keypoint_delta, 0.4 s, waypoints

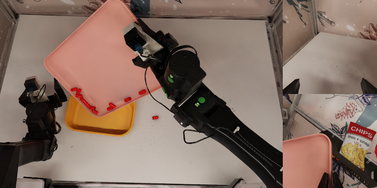R -3 499 380, -46 -6 89, 77 -52 36, 5. L -342 810 361, -29 22 93, 95 -1 30, 88. Camera 930, 0 93 37, 100 0 0

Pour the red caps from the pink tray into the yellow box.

R483496495537511517527513509 L500500500
